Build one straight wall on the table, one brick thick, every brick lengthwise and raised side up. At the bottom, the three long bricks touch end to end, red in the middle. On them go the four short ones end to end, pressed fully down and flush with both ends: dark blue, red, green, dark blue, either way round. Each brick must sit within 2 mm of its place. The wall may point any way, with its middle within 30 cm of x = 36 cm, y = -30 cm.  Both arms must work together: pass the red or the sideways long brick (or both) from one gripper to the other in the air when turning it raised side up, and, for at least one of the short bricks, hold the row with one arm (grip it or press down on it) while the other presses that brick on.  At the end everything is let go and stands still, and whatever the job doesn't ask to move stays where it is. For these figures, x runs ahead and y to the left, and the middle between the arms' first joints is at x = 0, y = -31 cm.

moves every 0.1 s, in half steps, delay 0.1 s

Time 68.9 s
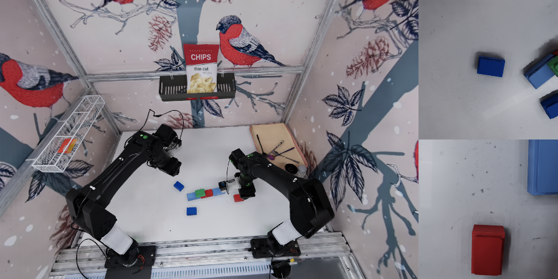C549 R539700340499600498485502599067 L456667352510597520589500453073

L503494503
L503500503
hold
hold
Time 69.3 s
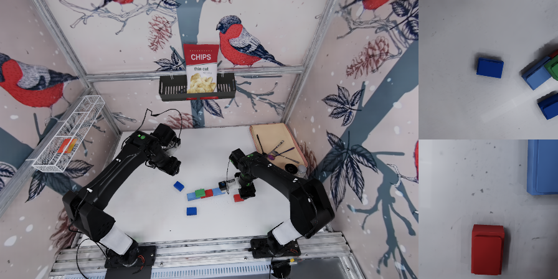C549 R539700340499600498485502599067 L456666352511597521589500454073

hold
hold
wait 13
R500510500
R500518500
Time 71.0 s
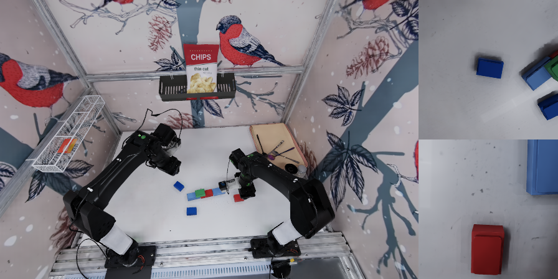C549 R539700340499600498485502599067 L456666352511597521589500454073

R498536501
R498548504502502499500
R495560507
R495566510
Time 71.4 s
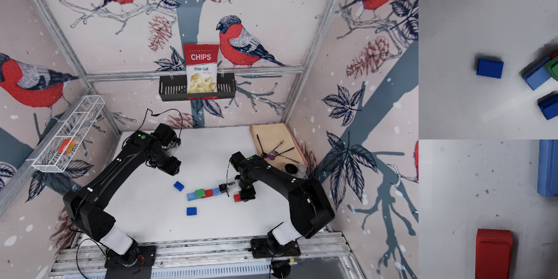C549 R540705339500600497485502599067 L456666352511597521589500454073

R495562512
R495556515
R495542515
R495534515
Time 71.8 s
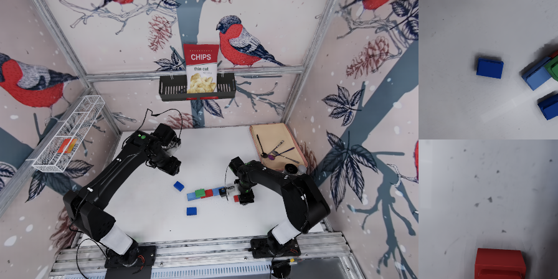C549 R540713338500600497485503599067 L456666352511597521589500454073

R496524511
R498518510
R500514506
R501512504
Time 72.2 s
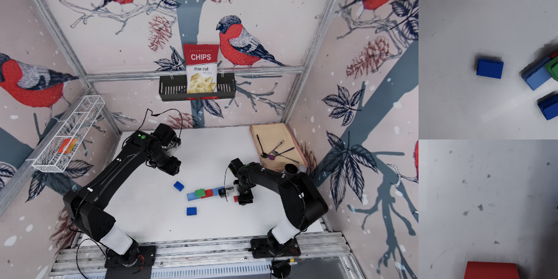C549 R539716340499600499485501599067 L456666352511597521589500454073

R501510502
R501510502
R503510500
R503508500
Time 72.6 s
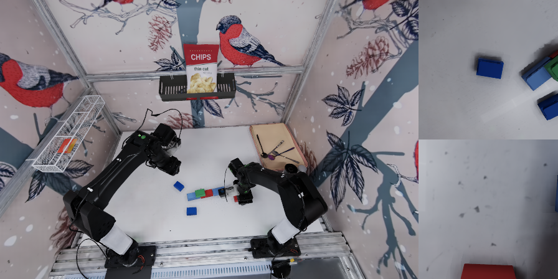C549 R539717340499600499485501599067 L456666352511597521589500454073

R501504502
hold
hold
hold
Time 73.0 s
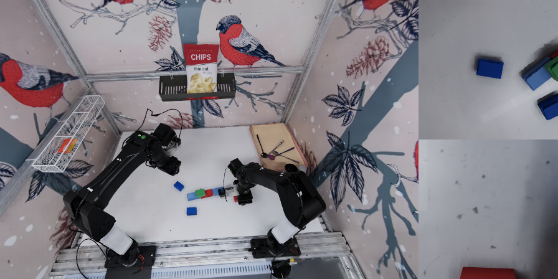C549 R539717340500600498486502599067 L456666352511597521589500454073

hold
hold
R500500500500500500460
R500500500500500500460
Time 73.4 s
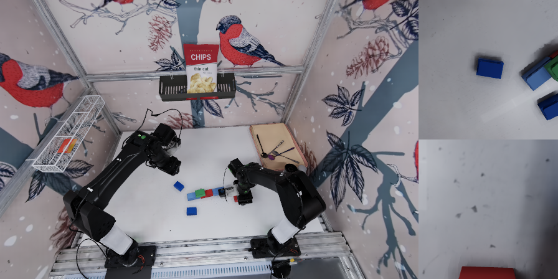C549 R539717340500600498486501599058 L456666352511597521589500454073

R500500500500500500471
R500500500500500500489
R500500500500500500489
R500500500500500500489
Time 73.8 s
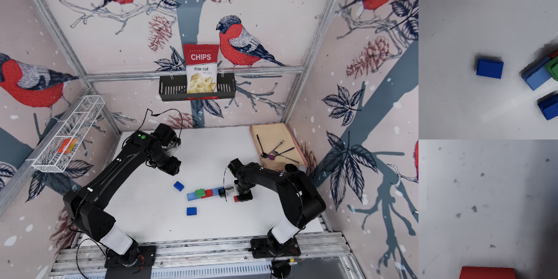C549 R539717340500600499486501599031 L456666352511597521589500454073

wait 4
R500494500
R500486500
R498468501
R498450501
R485426507
R471412512503498503490
R438416514503494503490
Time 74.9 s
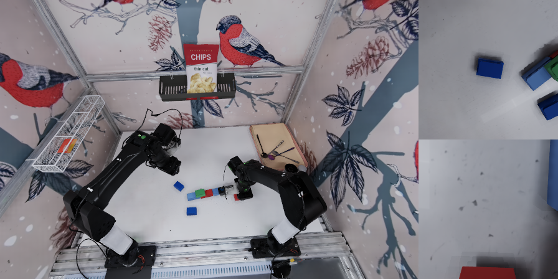C549 R538712341500600498487502599031 L456666352511597521589500454073

R415428512500492500490
R384452513497492500490
R367474514495494497490
R374486511495496497490
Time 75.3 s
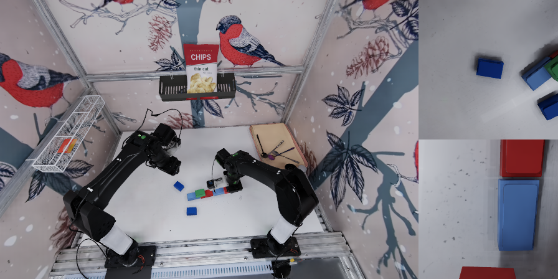C549 R522702345499600500480499598031 L456666352511597521589500454073

R389488509496498498490
R425486504
R452486502497502500490
R476488497
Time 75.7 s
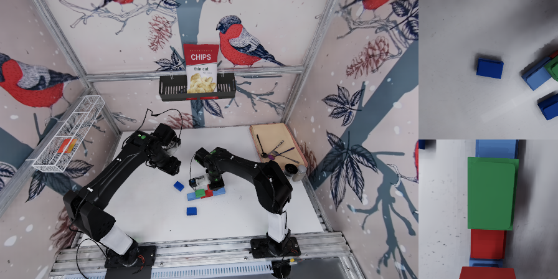C549 R505702348499600499477501597031 L456666352511597521589500454073

R489490496
R493490495
R493490495
R492490497
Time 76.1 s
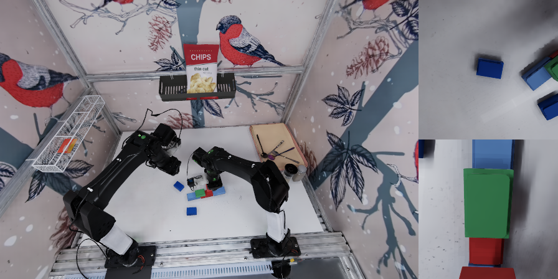C549 R504702348500600498478502598031 L456666352511597521589500454073

R490490498
R492492499
R495496497
hold
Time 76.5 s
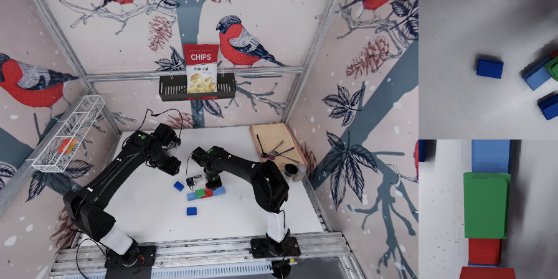C549 R503701348500600499478501598031 L456666352511597521589500454073

hold
hold
hold
hold
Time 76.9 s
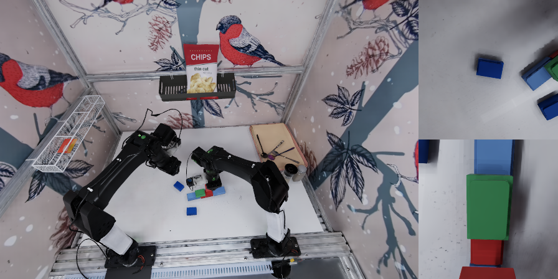C549 R503701347500600498478502597031 L456666352511597521589500454073

hold
R500504500
R501510502
R501520502
R503528500503500500490
R503538500
R500542500
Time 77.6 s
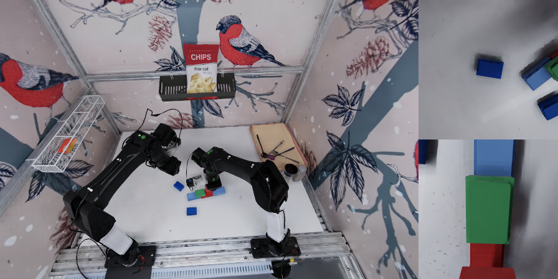C549 R503702347500600498478502597031 L456666352511597521589500454073

R495538504
R493538504
R495534504
R495530504
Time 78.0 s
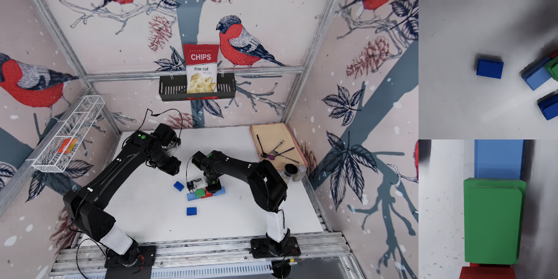C549 R502708347500600498478502597031 L456666352511597521589500454073

R498524504
R500520503
R503516500
R503512500
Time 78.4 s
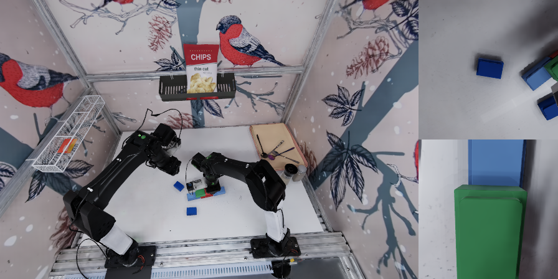C549 R502710347499600498478501597031 L456666352511597521589500454073

R503510500
R504508502
R506508500
R506508500
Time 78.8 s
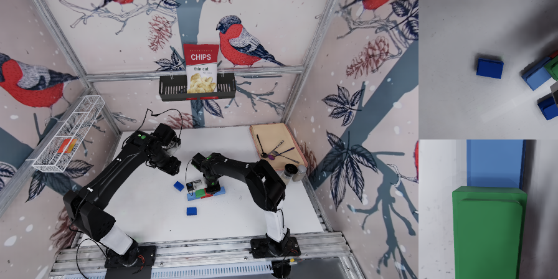C549 R501711347499600499478501597031 L456666352511597521589500454073

R504506502
R503504503
R503504503
R503504500
R501504502
R503504500500500497540 L500500500500500500488
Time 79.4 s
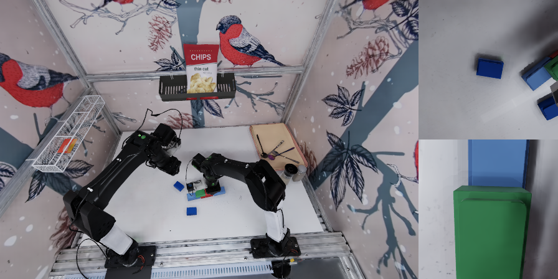C549 R502711347499600499478501597031 L456666352511597521589500454073

R503504500500500497540 L500500500500500500488
R502502499499500498530 L500500500500500500493
R500496500500500500505
R497494500
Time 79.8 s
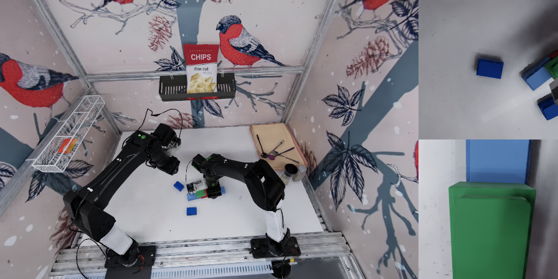C549 R502713347500600499478501597072 L456666352511597521589500454062

R497494500
R497494500
R498494501
R500494500
R498494501
R498488501
R498482501
R497466503
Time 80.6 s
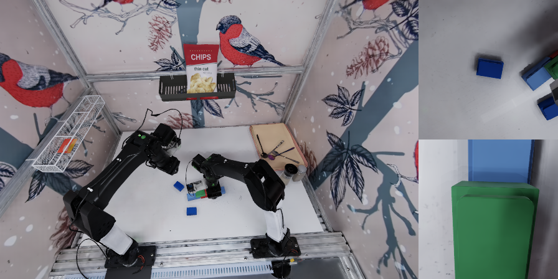C549 R503712347501600499478502597073 L456666352511597521589500454062

R495452504
R498432507503506503500
R502418506503510503500
R512414516505528506500
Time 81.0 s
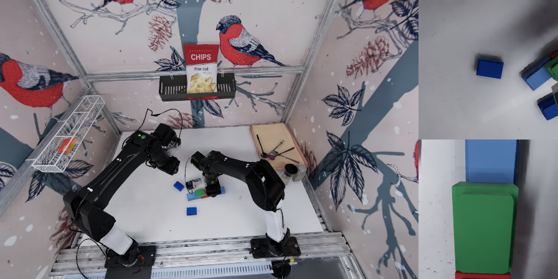C549 R502707348501600499479502598073 L456666352511597521589500454062

R521416527508544509500
R532428544509570513500
R540442558512590516500
R542450570513604521500 L505508493500506503500
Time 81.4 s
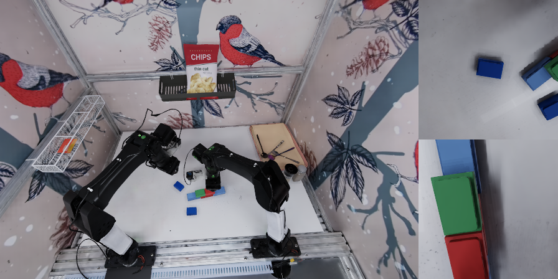C549 R504697351498600502500498600073 L456666352511597521589500454062

R536452575515612524500 L510516487498514504500
R531452582518616527500 L521538469497532508500
R528452584519616528500 L532562448492550512500
R523452578519604528500 L547586423489576518500
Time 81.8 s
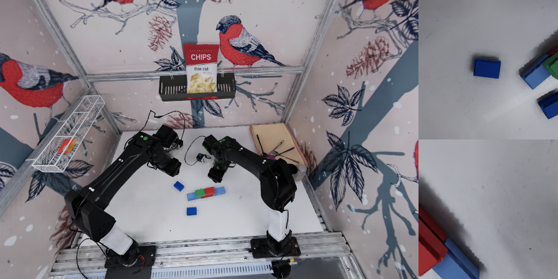C549 R511694360494600507552497586073 L458669350511598519585501448062

R519452574519592528500 L555592410490592519500
R511456559518570524500 L558596402492604518500
R505458549517552520500 L558598402492608518500
R499464535516532515500 L547586417493598514500
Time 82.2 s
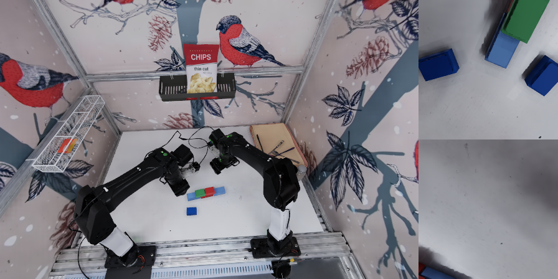C549 R515692367491599514583500556073 L467686335506600506554502416062

R498466528516518513500 L539578429494586511500
R497468524515510508500 L525562452495564510500
R498468523515506508500 L512548465495546510500
R500472521514504507500 L503528482497528505500
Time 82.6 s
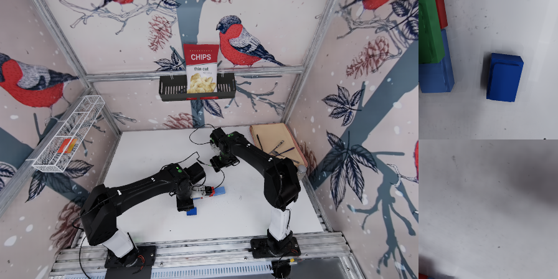C549 R515691369489598516587501549073 L474696324502600501515500401062

R500472521514504507500 L495516488497516505500
R500474518512502505500 L491512489497510505500
R499482514508502503500 L490512488497506505500
R499492508 L490512488497504505500
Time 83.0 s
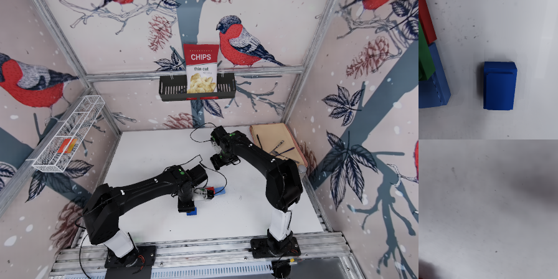C549 R515688370487597521588501547073 L475698324503600501508500400062

R500500506 L488512486497504505500
L490510488497504505500
L492506491
L495502497
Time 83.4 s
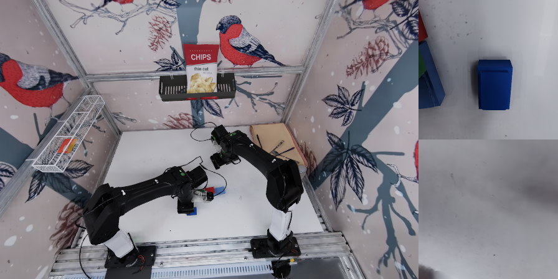C549 R515687371487597522588501547073 L474699322501600500506499400062

L495502497
L496500498
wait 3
L499508498
L499518498
L500536500
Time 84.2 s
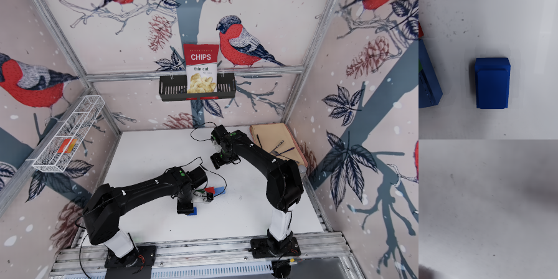C549 R515687371487597522588501547073 L473700322500600499506499400062

L503550503
L509558508
L512560511505498496500
L515554514506498495500
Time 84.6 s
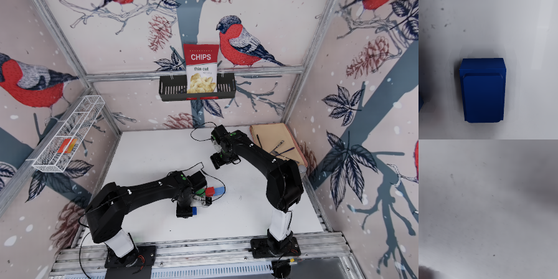C549 R515687371487597522588501547073 L471707320497600496506497400062

L517548514508498493500
L517536514506498492500
L517526514506498492500
L516516513505498493500
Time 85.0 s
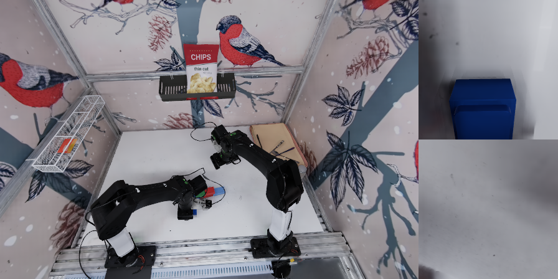C549 R515687371487597522588501547073 L472715320497600497505497400062

L513510510505498496500
L509506508
L508504506
L508504506
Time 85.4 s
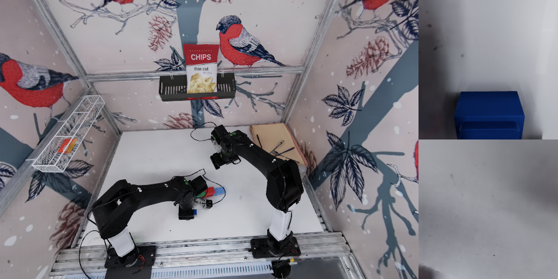C549 R515687371487597522588501547073 L472716321498600498505498400062

L508504506
L507502505
L505500503
L504500502
